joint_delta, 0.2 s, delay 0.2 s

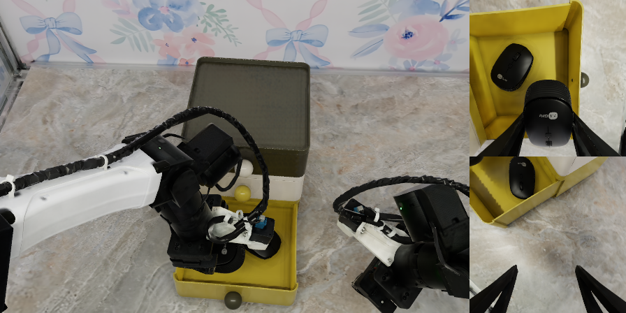R joints 28 56 38 -43 -2 -25, 210 -186 107, 40 26 -88, 77 -62 17, 86. L joints -40 96 68 -53 10 55, 233 67 84, 0 -24 -97, -99 11 -2, 58. Camera -111 11 778, 61 3 -79, 4 -100 -1

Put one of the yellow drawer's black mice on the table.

R500500500500500500501 L498485506497508497495
